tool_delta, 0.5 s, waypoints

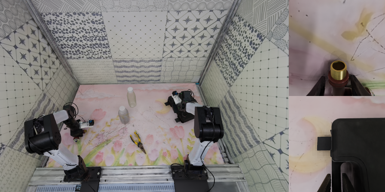R 222 827 568, -20 81 55, 93 -1 36, 17. L -461 864 379, 0 100 0, 37 0 -93, 40. Camera 879, -1 77 63, 100 1 0

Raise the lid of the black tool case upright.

R528497489510501515485 L500500500500500500499
